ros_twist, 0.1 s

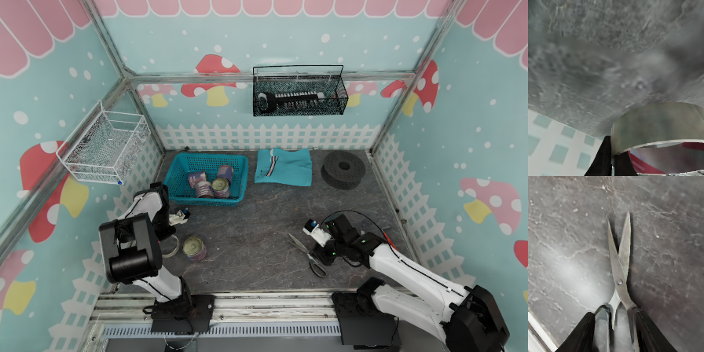R 170 -154 74, 26 40 -88, 73 -68 -10, 35. L 224 428 63, -17 28 -95, -71 -70 -8, 4. Camera -118 42 881, 62 -1 -79, -1 -100 1

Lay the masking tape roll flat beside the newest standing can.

right_twist: {linear: {x: -0.003, y: -0.007, z: -0.011}, angular: {x: -0.04, y: -0.07, z: 0.03}}
right_gripper: {position: 0.036}
left_twist: {linear: {x: -0.002, y: 0.000, z: -0.043}, angular: {x: -0.05, y: 0.00, z: 0.01}}
left_gripper: {position: 0.000}
